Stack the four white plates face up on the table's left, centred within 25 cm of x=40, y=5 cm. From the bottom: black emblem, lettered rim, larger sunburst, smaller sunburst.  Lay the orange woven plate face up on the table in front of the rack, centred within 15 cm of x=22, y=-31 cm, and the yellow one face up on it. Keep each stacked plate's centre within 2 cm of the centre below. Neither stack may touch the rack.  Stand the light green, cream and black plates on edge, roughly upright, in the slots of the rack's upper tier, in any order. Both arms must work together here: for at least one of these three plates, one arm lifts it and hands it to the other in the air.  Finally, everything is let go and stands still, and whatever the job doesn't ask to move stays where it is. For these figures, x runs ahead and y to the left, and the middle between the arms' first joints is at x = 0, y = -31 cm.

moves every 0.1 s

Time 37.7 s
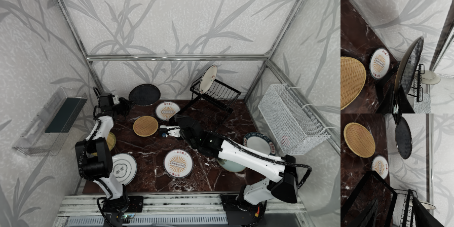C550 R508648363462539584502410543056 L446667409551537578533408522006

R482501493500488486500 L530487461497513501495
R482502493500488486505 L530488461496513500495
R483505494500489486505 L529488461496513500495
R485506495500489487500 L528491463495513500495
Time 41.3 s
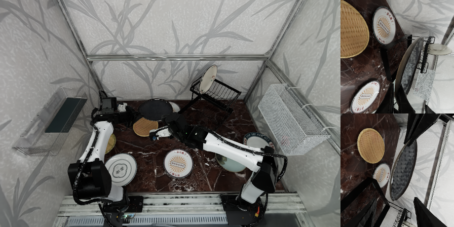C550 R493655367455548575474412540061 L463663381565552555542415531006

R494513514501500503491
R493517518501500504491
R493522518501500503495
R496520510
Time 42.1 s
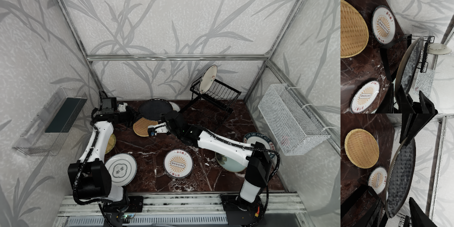C550 R490659375452542577481410538045 L463663381566552555542414531006

R499519506500499500500
R499517505
R498516505
R498515504500499500500
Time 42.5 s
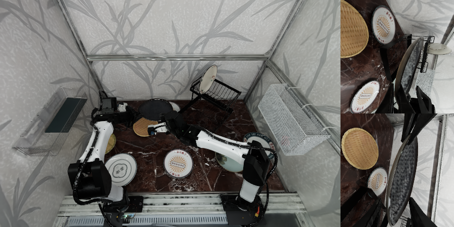C550 R489661377452541577483409538045 L463663381566552555542414531006

R500514502499499499460
R501512500499500499460
R502511499499500498477
R502506500500500499492
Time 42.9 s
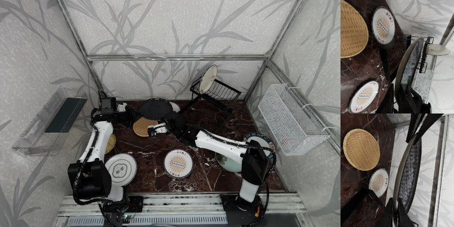C550 R489663378451542576483409539008 L463663381566551555540414531006

R502506500500500499493
R502506499500500499493
R502506499 L501501500501500501540
R502506499 L501501499500500501540
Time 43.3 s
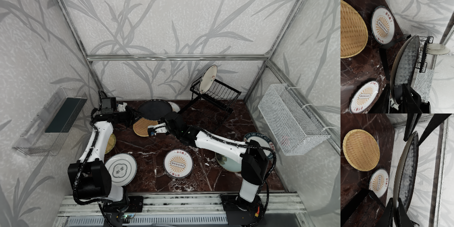C550 R489665378451543576483410540007 L464662381567550555541414530031

R502504499 L500501500500500501540
R501494501 L496503500498498502516
R500493501 L496504500498497502509
R500490501503500501493 L495504501498497502500
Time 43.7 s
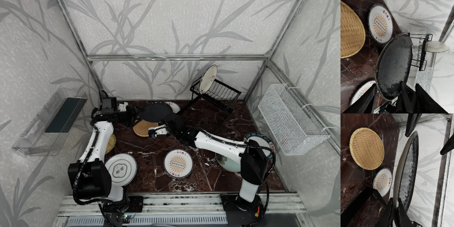C550 R489667377452545575481411541007 L464662381568550554541413528060

R500490502503500502493 L495504501498497502500
R500490502503500502493 L496504501498497501500
R499490501503500502493 L496503501498497501500
R499490501502501503493 L497502500498497501500
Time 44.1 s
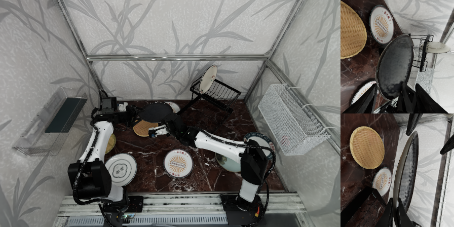C550 R489667377452545575479411540007 L464662381567551555542414529060

R499490501502501503493 L497502500
R499489501502501503493 L498502500
R499490501502501503493 L499502500
R499490501502501503493 L500502499
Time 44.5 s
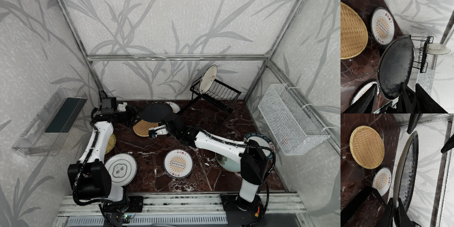C550 R489667377452545575479411540007 L463662381565551556542414530060

R498490501502501503493 L500502499
R498490501501501503493 L500502499
R499491501501500503493 L501502499
R499491501501500503493 L501502499
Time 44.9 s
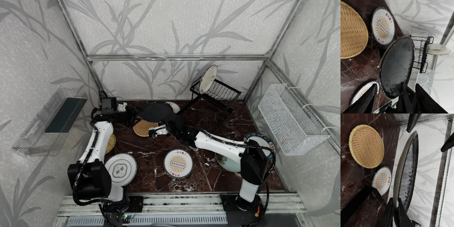C550 R490667378453545576479411540007 L463662381565551556542414530060

R498491501501500503493
R498491500501500503493
R498492500501500503493
R499492500
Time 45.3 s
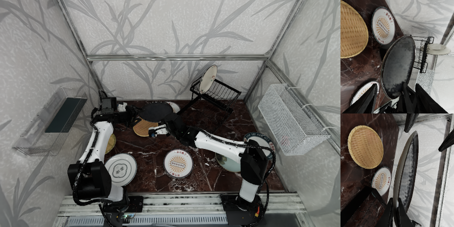C550 R490667378453544576480411540007 L463662381565552556542414531060

R499493500
R499494500
R499495500
R500495500
R500495500 L495497496
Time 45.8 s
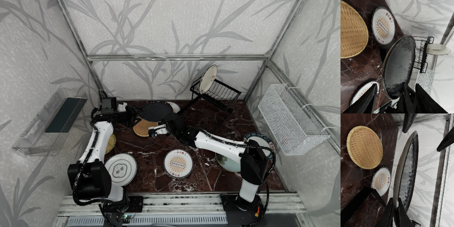C550 R489666378452544576481410540007 L463662381565552555541414531060

R500495500 L489493491
R499495499 L482487482500501502500
R500496499 L475479474501503503500
R500498499 L483479477503504503500
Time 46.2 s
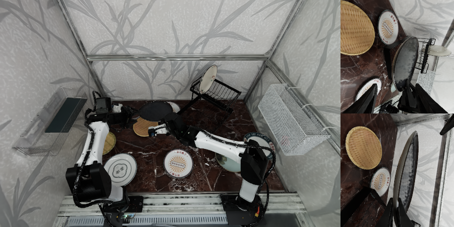C550 R489666378452543576481410539007 L457660377563554556542416534060

R504491500501502503493 L493490474501508508500
R508484499501503505493 L501505472498510513500
R514472499501507509493 L502512472497511517500
R520464499502509512493 L501515473497510519500
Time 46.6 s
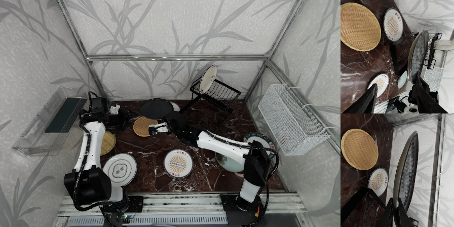C550 R491659377451539578488408539007 L455661370560562551553422532060

R522465500501511512493 L501513476498509519500
R524467501501512513493 L500513478498508519500
R525470502500513513493 L499513479498508520500
R524475503499513511493 L498513480498508519500
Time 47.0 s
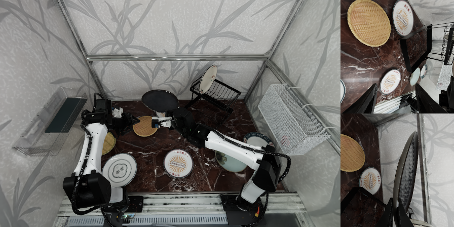C550 R497645376453529584506407536007 L456665364552573544568433529060

R525474504499513512493 L497514480498508520500
R527471504499514512493 L497516479497508520500
R526474504499513511493 L497516480497507519500
R528473505498514512493 L496519477496507520500
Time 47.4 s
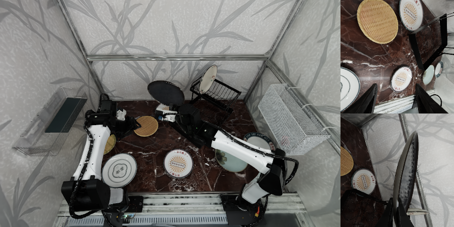C550 R503632376459520589525409532007 L457667359542582540581447524060

R530474506498514513493 L495522475495507522500
R526484506497512510493 L495521478495506519500
R528486508497513510493 L494522477495506521495
R530487510496514512493 L492524476494507523495
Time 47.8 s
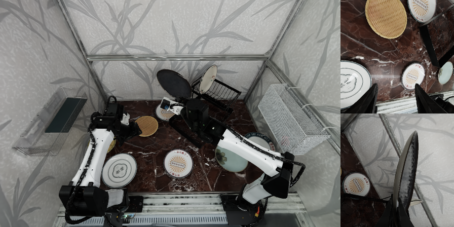C550 R511621377466513593543414527007 L457672352529589535591462519057

R522495509496511508494 L493520480495506519500
R526495511496512510493 L491520479495506520500
R528494512496513512493 L490521477495506523500
R532494516496514515493 L491524472494507527500
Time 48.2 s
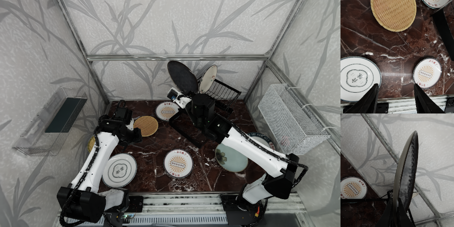C550 R519614380476508597559422522007 L458676346515594530597480512056

R536494519496515516493 L491525470493508528500
R538498521496515517493 L487524471494506529500
R537501522496515518493 L485524471494505530500
R534506523495514518493 L485523471495504530500
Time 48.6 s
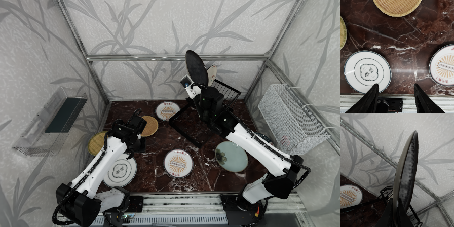C550 R531609385488504599575435512007 L459682339498597525600502501056

R532509524495513519493 L484522472495504531500
R528513526494513519493 L483520472496503531495
R525519529493513518493 L482519473496503531495
R520527532492513517493 L481520473496503532500
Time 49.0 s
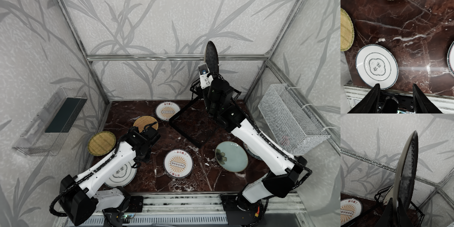C550 R544602389502500600591458498007 L460688331477594524596526490051

R515537537490512516493 L480520472496503533500
R509548540487511515494 L480518472496504534500
R507553541486511515493 L480516473497504534500
R506555541486511515493 L479515475498505533500
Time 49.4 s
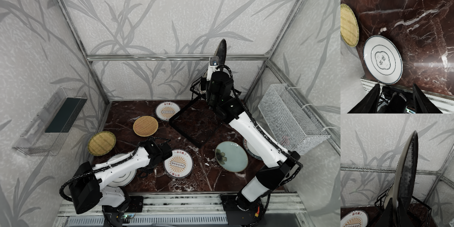C550 R552602398516503599598484485007 L460697321453586522583551479051

R506556540486511515493 L478515476498505532500
R506554536486511514493 L473521485499503526500
R506554533486510512493 L469527494501501520500
R505553530486509509493 L469529501502500514500
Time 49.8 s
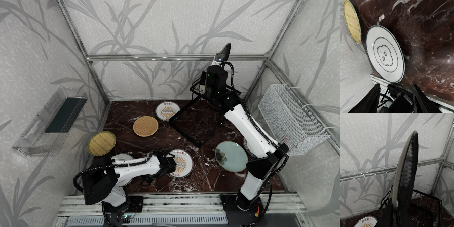C550 R555606406523509597597506476007 L456706316439576522571565473051

R509556533486509508493 L478518504503500510500
R512558535486508506493 L486507505502501508500
R511557532486507503493 L489499504502501507500
R508560528486504499493 L487497502500501509500
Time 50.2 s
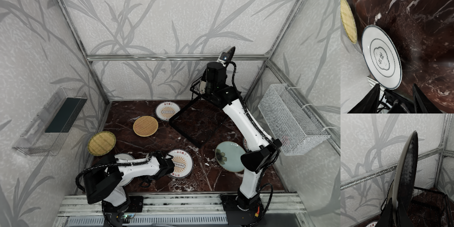C550 R560610412530514595593519468007 L455710317439576524572565476051

R503558524487501496494 L485496501500501510500
R500557522488499494494 L484495500499501510500
R500557522488499494493 L485495499499501509500
R500551519489498494493 L488495498499501507500
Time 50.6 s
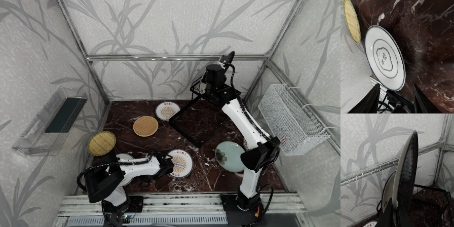C550 R562617416530517594592519467007 L453710317436573525569569476051

R500542517491499495493 L492496497499501505500
R500540516492499495493 L495497498499500503500
R500540515492499494494 L498499498
R501543515491499494493
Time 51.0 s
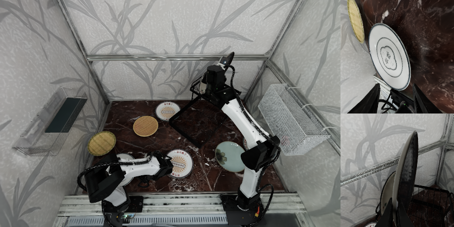C550 R563619418530516594592520467007 L451709317433570524566571475051

R500541513491499494493
R500536511491499494493
R499532509491499494494
R498532508491499494494
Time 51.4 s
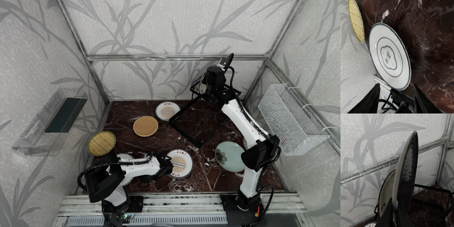C550 R564621419529517594592520468007 L451709317433570524566571475051

R498532508491499493494
R499532508491500493494
R499530508491500494493
R499525507493500495494
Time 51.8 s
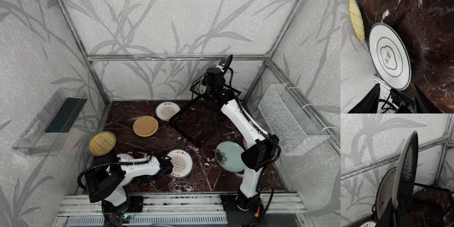C550 R564623419529518594593518468007 L451709317433570524566571475051

R498521505494500496493
R498518504495500497494
R499512502496500498493
R499506501
